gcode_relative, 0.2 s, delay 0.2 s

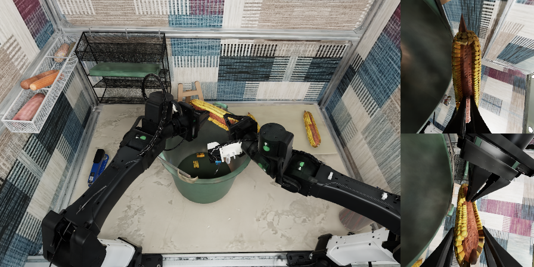R 312 -4 349, 86 49 -16, 9 18 98, 47. L 352 64 343, 61 -73 -30, 37 -7 93, 6. Camera -147 94 885, 62 -2 -79, -2 -100 1

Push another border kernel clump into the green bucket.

T1 G91 G1 X1.1 Y-1.5 Z0.3 A0.0 B0.0 C0.0 S3.0
T2 G91 G1 X0.0 Y0.0 Z0.0 A0.0 B0.0 C0.1 S13.3
